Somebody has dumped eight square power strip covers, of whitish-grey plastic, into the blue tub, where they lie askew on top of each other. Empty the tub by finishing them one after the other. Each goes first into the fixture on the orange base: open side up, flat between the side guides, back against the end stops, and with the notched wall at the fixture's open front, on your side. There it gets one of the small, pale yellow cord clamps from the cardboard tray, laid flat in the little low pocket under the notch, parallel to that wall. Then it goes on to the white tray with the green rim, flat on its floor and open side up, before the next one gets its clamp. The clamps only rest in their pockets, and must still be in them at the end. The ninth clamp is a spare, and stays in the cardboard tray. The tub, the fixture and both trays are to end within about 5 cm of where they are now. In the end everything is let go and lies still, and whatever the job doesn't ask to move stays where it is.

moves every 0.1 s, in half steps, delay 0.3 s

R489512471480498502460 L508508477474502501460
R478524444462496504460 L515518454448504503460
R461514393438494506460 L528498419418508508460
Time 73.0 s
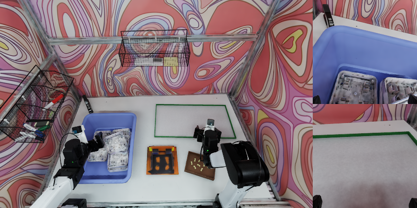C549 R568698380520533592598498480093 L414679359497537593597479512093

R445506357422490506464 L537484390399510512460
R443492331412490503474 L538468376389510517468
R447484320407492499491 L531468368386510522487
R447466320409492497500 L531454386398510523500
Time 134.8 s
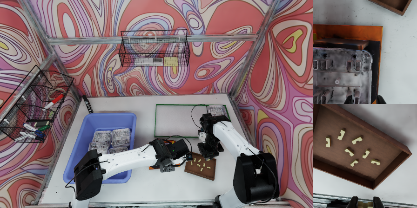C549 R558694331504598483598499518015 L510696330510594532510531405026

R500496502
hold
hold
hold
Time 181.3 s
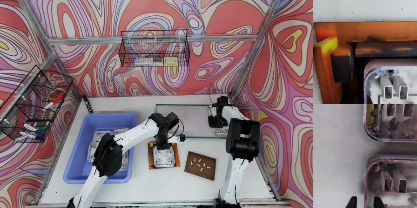C549 R584713391502597525600499496017 L507705352512599502507501400002

R500450502512500499500
R500420504518502498500
R501390508526502495500
R494398484522506498506
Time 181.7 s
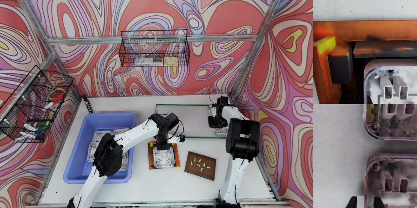C549 R584714390502597524600499496017 L507706352512599502507501400002

R485424453510508499506
R468466405494510503500
R457488374486510503500
R447494351481510506500
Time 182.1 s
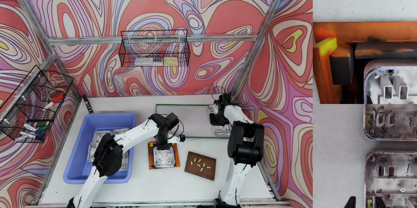C549 R583703388503595532600499494022 L507706352512599502508501400002

R446488349482512506500
R449486352484514506500
R449492350482514506500
R451500354482512506500
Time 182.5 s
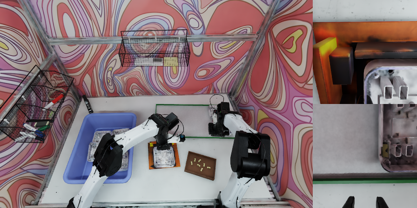C549 R576704365502598520599500490022 L507706352512599502508501400002

R454506362484510506500
R465510391488506503500
R474510420492502501500
R484502457
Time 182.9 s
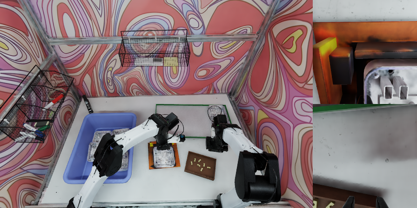C549 R568706342500599511599502485022 L507706352512599502508501400002

R492496479
R497492492
R499490494
R499490494
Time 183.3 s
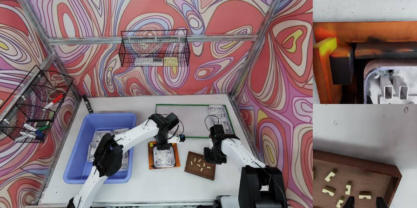C549 R565708333499600507599502484022 L507706352512599502508501400002

R499490494
R499492494
R499498494
R500500496
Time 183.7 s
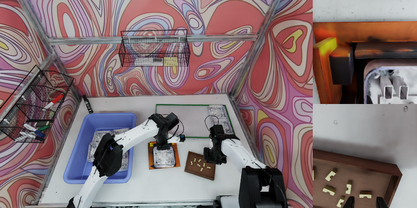C549 R565707333500600508599502484022 L507706352512599502508501400002

hold
hold
hold
hold
